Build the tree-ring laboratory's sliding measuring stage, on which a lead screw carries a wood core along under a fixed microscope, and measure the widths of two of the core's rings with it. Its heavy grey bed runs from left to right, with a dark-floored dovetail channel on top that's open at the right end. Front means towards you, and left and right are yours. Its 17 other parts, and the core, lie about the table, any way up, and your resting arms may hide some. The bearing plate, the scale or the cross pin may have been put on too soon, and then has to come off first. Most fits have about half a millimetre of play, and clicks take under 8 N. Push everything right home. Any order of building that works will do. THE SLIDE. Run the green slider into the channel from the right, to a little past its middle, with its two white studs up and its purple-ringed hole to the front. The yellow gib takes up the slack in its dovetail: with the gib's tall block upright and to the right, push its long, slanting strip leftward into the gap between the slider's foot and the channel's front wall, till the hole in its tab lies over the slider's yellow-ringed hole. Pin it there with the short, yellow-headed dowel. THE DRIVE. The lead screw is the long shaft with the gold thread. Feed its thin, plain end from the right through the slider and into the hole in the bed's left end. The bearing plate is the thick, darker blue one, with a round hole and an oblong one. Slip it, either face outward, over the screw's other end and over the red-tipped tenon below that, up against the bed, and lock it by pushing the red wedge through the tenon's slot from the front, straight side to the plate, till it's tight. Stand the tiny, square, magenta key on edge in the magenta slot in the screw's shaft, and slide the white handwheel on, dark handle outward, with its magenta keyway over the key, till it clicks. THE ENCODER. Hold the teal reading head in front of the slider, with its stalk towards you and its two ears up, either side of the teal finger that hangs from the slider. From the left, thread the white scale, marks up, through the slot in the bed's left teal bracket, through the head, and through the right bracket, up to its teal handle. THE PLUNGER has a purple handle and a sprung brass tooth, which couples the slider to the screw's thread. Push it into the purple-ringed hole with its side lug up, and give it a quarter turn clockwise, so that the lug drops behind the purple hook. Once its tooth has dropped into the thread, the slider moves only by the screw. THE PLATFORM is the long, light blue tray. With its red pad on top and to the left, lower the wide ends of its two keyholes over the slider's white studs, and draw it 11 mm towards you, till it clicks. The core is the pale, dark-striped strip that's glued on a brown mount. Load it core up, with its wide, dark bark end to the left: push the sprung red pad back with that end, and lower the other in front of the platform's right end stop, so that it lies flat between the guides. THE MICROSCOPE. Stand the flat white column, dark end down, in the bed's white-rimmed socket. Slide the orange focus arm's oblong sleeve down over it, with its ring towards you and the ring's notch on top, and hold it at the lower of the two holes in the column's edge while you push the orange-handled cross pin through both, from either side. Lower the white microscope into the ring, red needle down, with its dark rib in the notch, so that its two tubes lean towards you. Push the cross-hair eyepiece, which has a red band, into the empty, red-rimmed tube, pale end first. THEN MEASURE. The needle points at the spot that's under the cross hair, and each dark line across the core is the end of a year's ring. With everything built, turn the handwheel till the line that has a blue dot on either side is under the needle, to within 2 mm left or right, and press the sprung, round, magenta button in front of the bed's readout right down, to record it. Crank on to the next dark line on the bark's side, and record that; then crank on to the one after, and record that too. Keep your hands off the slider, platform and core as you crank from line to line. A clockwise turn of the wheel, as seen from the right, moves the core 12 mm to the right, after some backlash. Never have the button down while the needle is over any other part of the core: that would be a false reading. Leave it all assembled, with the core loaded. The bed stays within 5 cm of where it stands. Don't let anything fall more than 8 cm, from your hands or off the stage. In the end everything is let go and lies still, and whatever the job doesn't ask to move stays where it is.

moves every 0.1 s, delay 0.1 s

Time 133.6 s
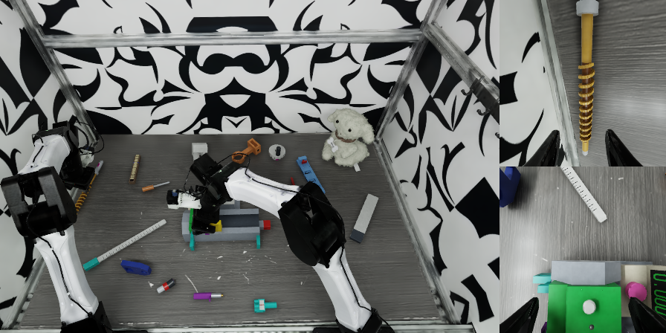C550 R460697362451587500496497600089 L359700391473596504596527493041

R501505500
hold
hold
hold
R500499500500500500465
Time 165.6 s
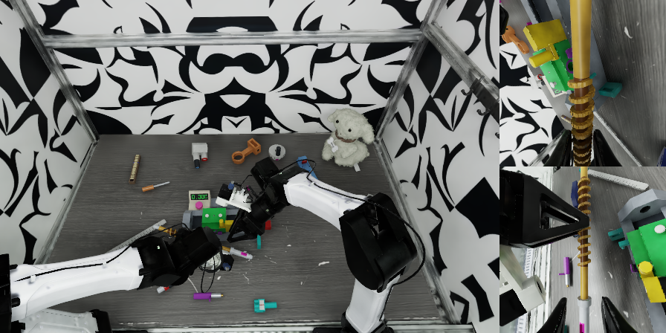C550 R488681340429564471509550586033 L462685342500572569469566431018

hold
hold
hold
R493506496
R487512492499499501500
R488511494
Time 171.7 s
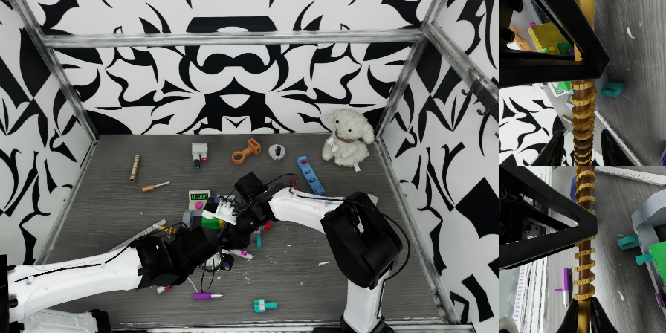C550 R478690336428563469508552585010 L462684342500572569469566432033

R513471518504501498491 L499490490
R521474524506501497491 L497485486500499499500
R528478530508502496491 L493487478496500500500
R529484533508503495491 L489493475494500502500
R535493539510504494491 L475497471490499503500
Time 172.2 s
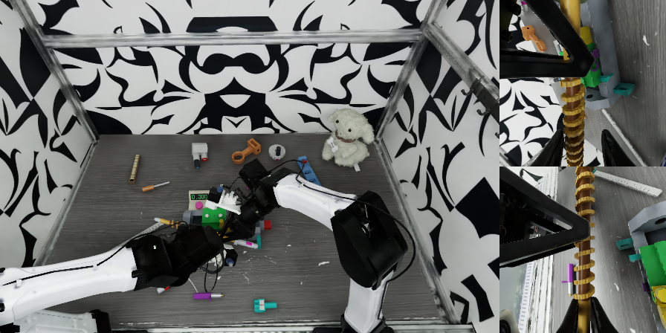C550 R483680340430564469506549587010 L465676341503568573474571435034

R540502535509502492491 L466497472487497503500
R540512523507499490491 L467489475488495499500
R542515518505497488491 L466488476487494498500
R544518518504496488491 L464491477485493498500
R544519517503496488491 L461496478484492499500
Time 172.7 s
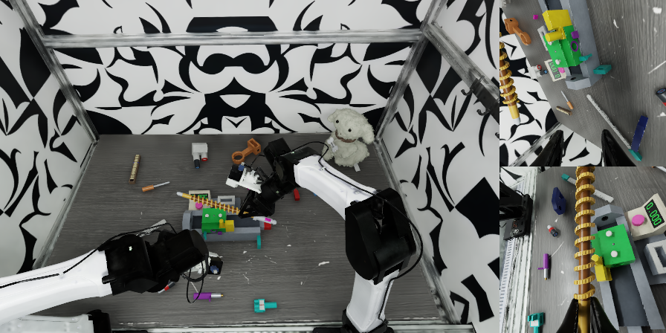C550 R496676355430570483511535593010 L455672332500576564477563426034

R547521514501495487491 L463502483483492501500
R548522510500495487491 L467508488482493502500
R548520508500494488491 L470512492482494502500
R549518504499494488491 L474513492481496501500
R550517502497493489491 L477512492481497499500
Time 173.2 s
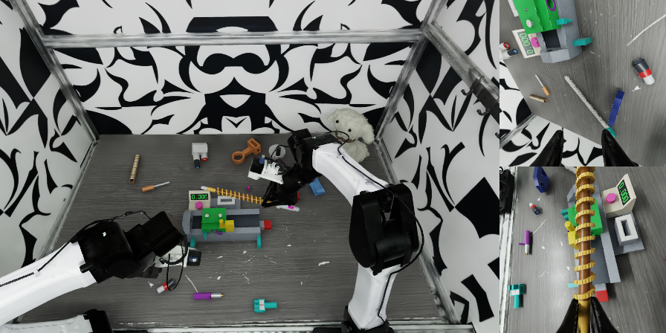C550 R511676363436576488512526596010 L443672329492586551488550414034

R549516500496492489491 L480511492482498498500
R550517497495491490491 L480511491481499496500
R551518493494490490491 L481511490480499494500
R544518490493491491491 L484509489482500494500
R531530489492491492491 L486507487482500490500
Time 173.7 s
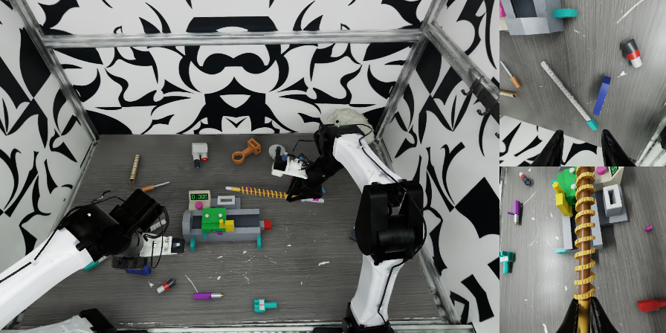C550 R530677368443582489508519598010 L431675330490595530502530405034

R519542489492491493491 L486507486482499487500
R508551488491492493491 L485505486482496483500
R502557488491493494491 L488503485483497480500
R499554489493494494491 L492499485486497477500
R498549490494494495491 L495497486490497475500
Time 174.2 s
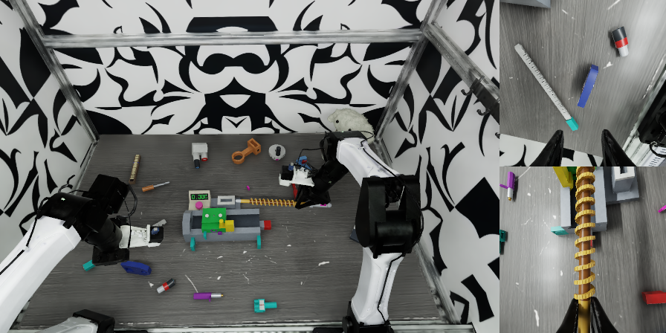C550 R535686368447584484502519598010 L421677328499599513517513402034

R498542491494496495491 L498493488494497473500
R498538491494497495491 L501491490497497473500
R494532489493498495491 L502488493501497472500
R491526488493498495491 L503486496504496472500
R494522488492499495491 L502484498507495473500
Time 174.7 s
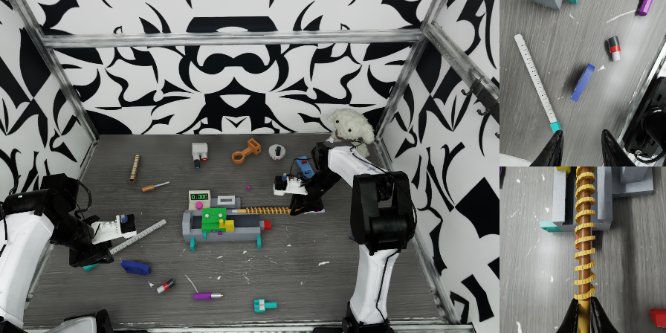C550 R533696368449585484497517598010 L414676326523597509534501406034

R499520487491500495491 L502481500510495474500
R504520487490502495491 L501479502513494476500
R505520486490502495491 L500477504515493477500
R506520486490502495491 L504480511517492479500
R506519486490501495491 L507483519518490480500
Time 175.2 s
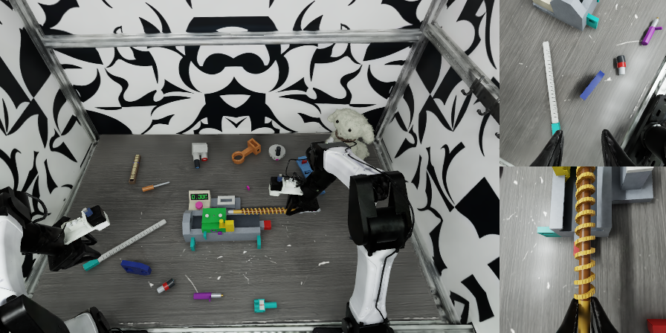C550 R530696368450585484495515599010 L407671327542587525550500413034

R505516488491501496491 L518489528518491481500
R503510490493500497491 L524495532516491481500
R502503492495500498491 L526498531513492482500
R501500495 L521496524510494485500
R500499497 L519494520509494486500
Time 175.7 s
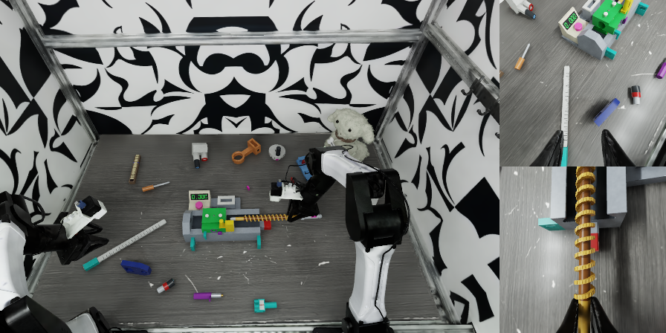C550 R531701365453585478497524597010 L410670336551574545561505421034

L519494516508496486500
L521494513507498487500
L519494511506498487500
L517495509505499488500
R499499502 L517495507505499489500
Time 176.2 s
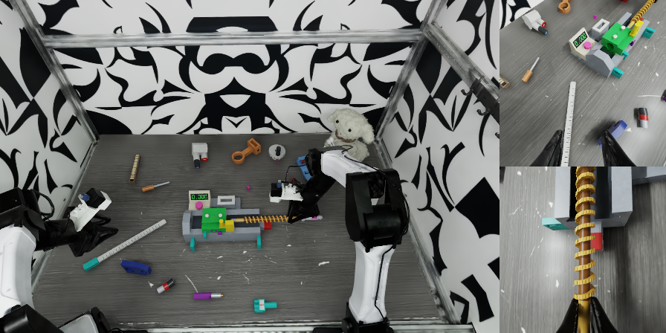C550 R531701364453585476497525597010 L413669342554566552567504426034

R499499502 L517495506505500489500
R499499502 L517496505505500490500
R499499502 L515496503504501491500
R499499502 L513497501504502492500
R500499502 L511496500504502493500
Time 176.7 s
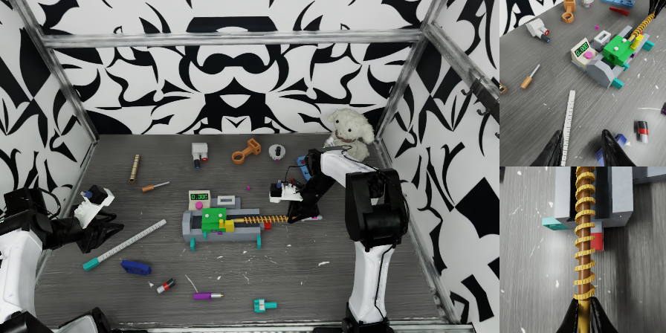C550 R531701364453585476497525597010 L416669345556562555569501428034

R500499502 L510498498503503494500
L510498497503503494500
L510498496503503495500
L510498496503503495500
L508498497502503496500
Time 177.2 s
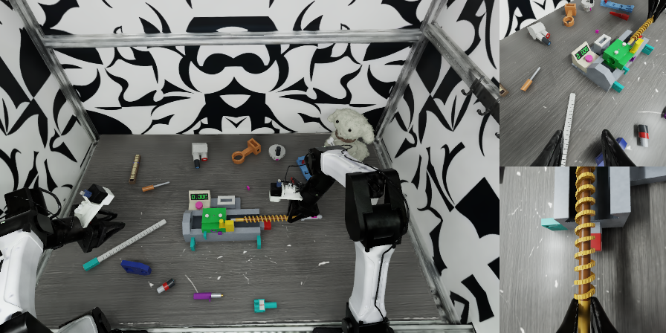C550 R531701364453585477497525597010 L417669345558560556569501428034

L506498499502502497500
L504499499
L502500499
hold
hold
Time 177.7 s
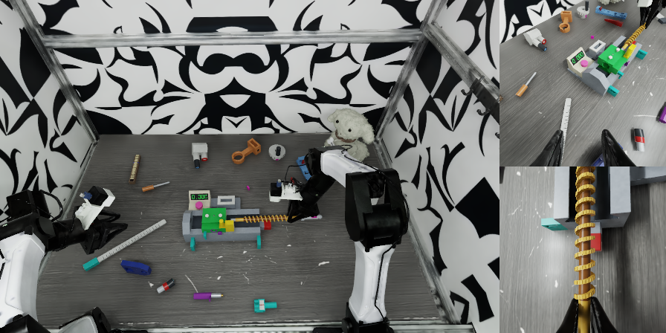C550 R531701364453585477497525597010 L419668344561556556568500426034

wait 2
R496500500501500501491
R493499500
R490499501
R487499500501500502491
R487499501
R487499502
R485499502
